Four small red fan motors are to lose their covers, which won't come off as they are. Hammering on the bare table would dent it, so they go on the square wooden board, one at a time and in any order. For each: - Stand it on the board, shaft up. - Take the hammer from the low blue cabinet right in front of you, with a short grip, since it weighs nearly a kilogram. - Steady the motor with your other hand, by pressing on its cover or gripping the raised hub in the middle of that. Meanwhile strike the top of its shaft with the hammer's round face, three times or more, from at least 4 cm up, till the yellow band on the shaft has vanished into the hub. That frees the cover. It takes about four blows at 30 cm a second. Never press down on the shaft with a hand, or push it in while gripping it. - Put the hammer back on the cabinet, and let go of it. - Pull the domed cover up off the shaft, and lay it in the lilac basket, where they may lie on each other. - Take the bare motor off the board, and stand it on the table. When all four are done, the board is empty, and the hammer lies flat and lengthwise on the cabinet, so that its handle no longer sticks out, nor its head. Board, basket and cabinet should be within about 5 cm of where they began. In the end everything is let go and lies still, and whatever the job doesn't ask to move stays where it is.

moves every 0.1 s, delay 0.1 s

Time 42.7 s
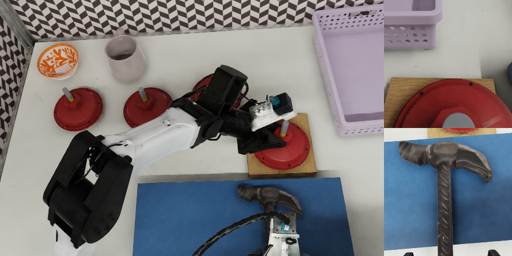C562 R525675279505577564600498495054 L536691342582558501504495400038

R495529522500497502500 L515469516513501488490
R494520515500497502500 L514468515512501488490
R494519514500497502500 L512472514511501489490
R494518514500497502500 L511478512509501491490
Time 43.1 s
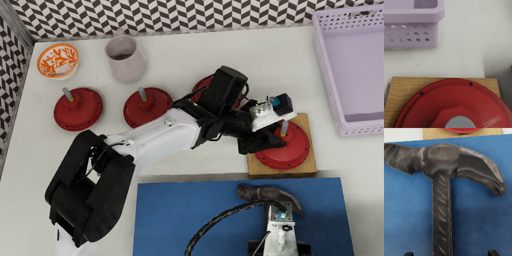C562 R525682285504576564600498495054 L536692343582558501505496400038

R498521515 L509483512508500492490
R498516510 L509483512508500493490
R497514508 L508487511507500494490
R498513507 L507490510506500495490
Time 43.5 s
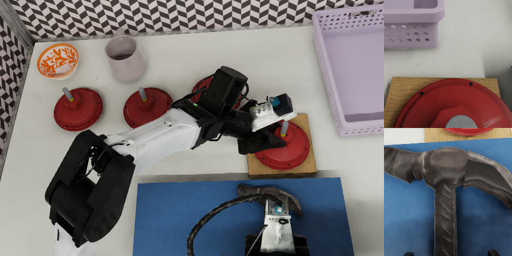C562 R525686289504576565600499496054 L536693343582558502505496400038

R501514507 L507492510506500495490
R501514507 L506495510505499496490
R500514506 L505497510505499497490
R501514506 L504500509504499497490
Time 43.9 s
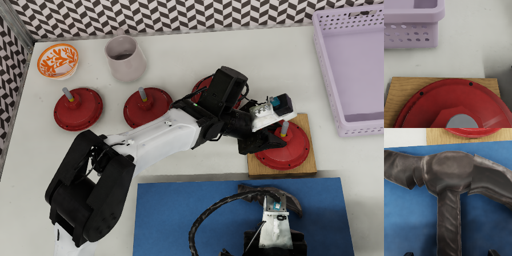C562 R524688291503575566600499497054 L536693343582558502505496400038

R501514505 L504502509504499498490
R501511504 L504502509504499498490
R500509502 L504501509504499498490
R501507500 L504502509504499498490
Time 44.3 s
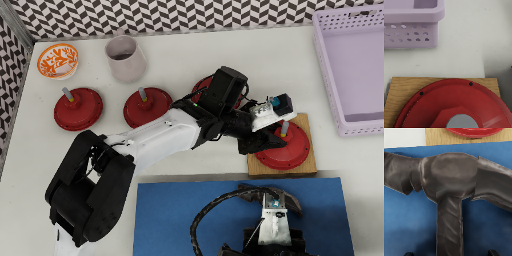C562 R524690293503576566600499497054 L536693343582558502505496400038

R502507500 L504502509504499498490
R503507499 L504501508503499498490
R503507499 L503501507503499498490
R502505500 L502501506
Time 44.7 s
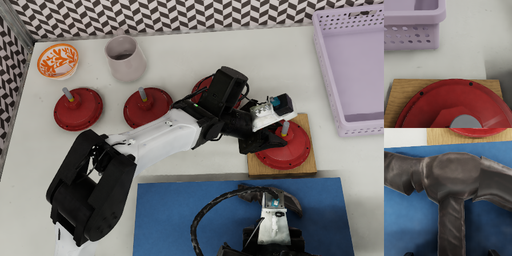C562 R524691293502576565600499497054 L537693343582557502504497400038

R501504500 L502501505
R502503499 L501500504
R502503498 L500500503
R502503498 L500500502
